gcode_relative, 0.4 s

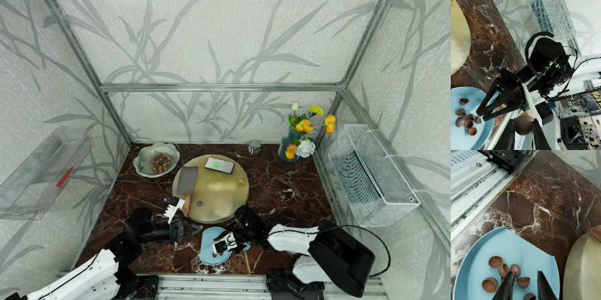R 129 -25 71, -3 82 -56, 86 31 40, 27. L 141 46 197, 13 -97 -21, -47 -25 85, 18. Camera -112 -62 888, 67 -1 -75, -3 -100 -2

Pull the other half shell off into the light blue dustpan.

T1 G91 G1 X9.7 Y3.8 Z46.4 A15.1 B0.9 C0.0 S27.5
T2 G91 G1 X0.0 Y0.0 Z0.0 A0.0 B0.0 C0.0 S5.0
